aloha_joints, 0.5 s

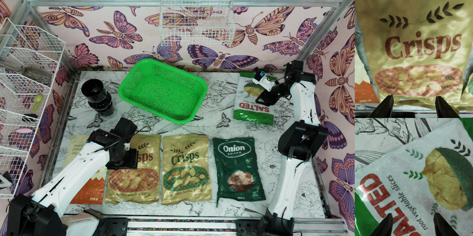R joints -12 151 145 -72 -21 -58, 552 -369 63, 28 33 -90, 74 -68 -1, 54. L joints -23 84 59 -65 0 -23, 220 212 102, 0 -2 -100, 1 -100 2, 53. Camera 19 14 897, 45 1 -89, 1 -100 0
[-0.395, 1.462, 1.036, -1.141, 0.002, -0.400, 0.56, -0.216, 2.637, 2.534, -1.248, -0.373, -1.005, 0.57]

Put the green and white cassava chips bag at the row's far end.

[-0.395, 1.462, 1.036, -1.141, 0.002, -0.400, 0.57, -0.216, 2.627, 2.430, -1.152, -0.369, -1.002, 0.57]
